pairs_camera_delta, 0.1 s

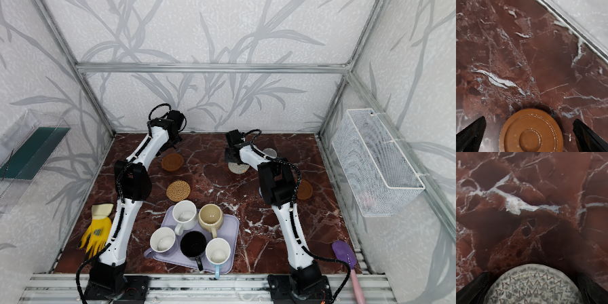R 58 31 1100, 7 13 99, 99 10 -8, 93. L -307 -29 1048, -42 24 88, 69 -54 48, 93. Camera 877, 0 -64 -77

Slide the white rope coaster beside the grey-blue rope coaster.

R: position x=+5 y=+44 z=-30 rotation rx=-2.9 ry=+0.1 rz=+1.0
